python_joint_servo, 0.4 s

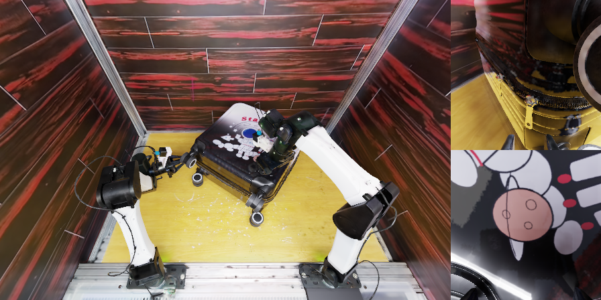R joints 31 110 120 -91 0 0, 317 -104 245, 12 9 -99, 53 -85 -1, 73. L joints 16 127 55 65 79 6, 445 259 119, 45 -89 -3, -89 -45 0, 25. Camera -46 58 797, 63 0 -78, 0 -100 -1
right.servo_j([0.548, 1.913, 2.092, -1.593, -0.003, -0.009])
right.gripper.move(0.073)
left.servo_j([0.273, 2.208, 0.965, 1.133, 1.380, 0.107])
left.gripper.move(0.025)

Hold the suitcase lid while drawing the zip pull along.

right.servo_j([0.550, 1.896, 2.048, -1.547, -0.001, -0.008])
left.servo_j([0.205, 2.288, 1.032, 1.239, 1.347, -0.006])
left.gripper.move(0.020)
